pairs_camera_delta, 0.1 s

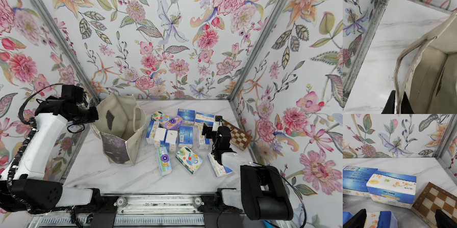R 254 70 789, 5 -51 86, 100 3 -4, 95. L -404 21 659, -16 16 97, 95 -26 20, 10. Camera 793, 0 -64 -77

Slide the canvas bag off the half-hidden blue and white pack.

L: position x=-44 y=-19 z=+1 rotation rx=+2.4 ry=+0.6 rz=+2.6 grip=-6
